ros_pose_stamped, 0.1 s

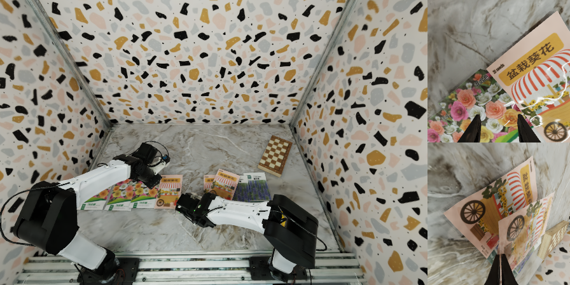R 226 -81 65, 58 -23 -78, 72 -31 62, 3. L 333 199 60, 28 -3 -96, -62 -77 -15, 40. Camera -57 -59 797, 64 -2 -77, -1 -100 1
right_pose: {position: {x: 0.2264, y: -0.0810, z: 0.0653}, orientation: {x: 0.787, y: 0.520, z: 0.191, w: 0.270}}
right_gripper: {position: 0.0031}
left_pose: {position: {x: 0.3333, y: 0.1993, z: 0.0597}, orientation: {x: -0.931, y: 0.337, z: -0.140, w: 0.032}}
left_gripper: {position: 0.0398}

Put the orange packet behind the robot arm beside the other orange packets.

right_pose: {position: {x: 0.2236, y: -0.0402, z: 0.0596}, orientation: {x: 0.734, y: 0.582, z: 0.217, w: 0.275}}
right_gripper: {position: 0.0000}
left_pose: {position: {x: 0.3344, y: 0.2023, z: 0.0643}, orientation: {x: -0.929, y: 0.343, z: -0.141, w: 0.013}}
left_gripper: {position: 0.0405}
